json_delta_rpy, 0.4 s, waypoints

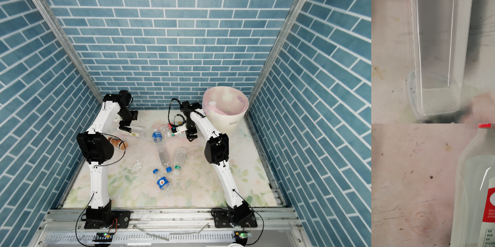R 454 -92 71, 3 6 -100, 98 22 4, 94. L 486 269 128, 14 -4 -99, 97 -18 15, 94. Camera -55 -60 797, 64 -1 -77, -1 -100 1

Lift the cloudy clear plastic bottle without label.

{"right": {"position": {"x": 1.5, "y": -1.2, "z": -0.1}, "rotation": {"roll": -0.1, "pitch": -0.4, "yaw": 0.1}, "grip": 1.00}, "left": {"position": {"x": 0.5, "y": -0.7, "z": 4.5}, "rotation": {"roll": -0.2, "pitch": -0.6, "yaw": -0.2}, "grip": 1.00}}
